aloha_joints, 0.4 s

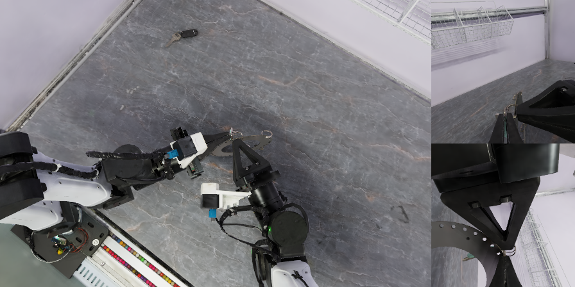R joints 42 114 43 76 -19 -80, 331 67 162, 49 87 8, 8 -13 99, 2. L joints -33 91 15 80 -2 11, 326 102 168, 86 -51 5, -49 -85 -18, 2. Camera 169 7 769, 22 16 -96, 58 -81 0
[-0.568, 1.588, 0.257, 1.401, -0.039, 0.194, 0.02, 0.732, 1.983, 0.742, 1.321, -0.323, -1.401, 0.02]

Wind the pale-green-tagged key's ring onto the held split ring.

[-0.565, 1.610, 0.244, 1.494, -0.034, 0.185, 0.00, 0.732, 1.979, 0.747, 1.341, -0.328, -1.406, 0.00]
